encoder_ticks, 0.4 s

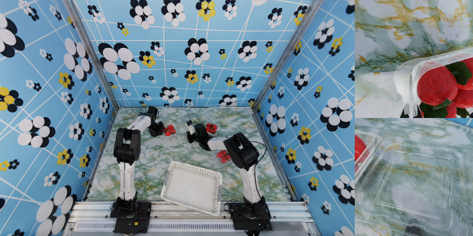R joints 31 127 69 23 -4 -2, 475 -6 24, 67 48 -57, 58 -82 0, 0. L joints -9 124 95 -46 20 -33, 453 175 48, 17 -37 -91, 33 -85 41, 6. Camera -108 68 900, 64 0 -77, 1 -100 0
2403,3491,2838,2310,2008,2026,0,1943,3460,3125,1525,2279,1669,6

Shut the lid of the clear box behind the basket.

2460,3463,2970,2196,2060,2055,0,1943,3479,3102,1561,2281,1673,0
